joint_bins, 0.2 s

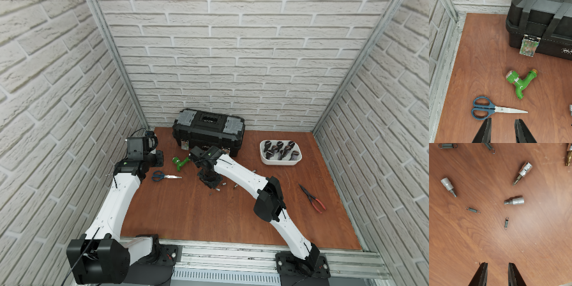R joints 55 139 138 -83 1 91, 286 90 107, 5 6 -100, -59 -80 -8, 23. L joints 5 69 62 -37 0 1, 349 333 234, 71 6 -70, 7 -100 -1, 21. Camera -93 37 870, 64 5 -77, 6 -100 -1

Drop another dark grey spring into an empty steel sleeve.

128 128 104 150 128 127 65 128 128 128 128 128 128 58
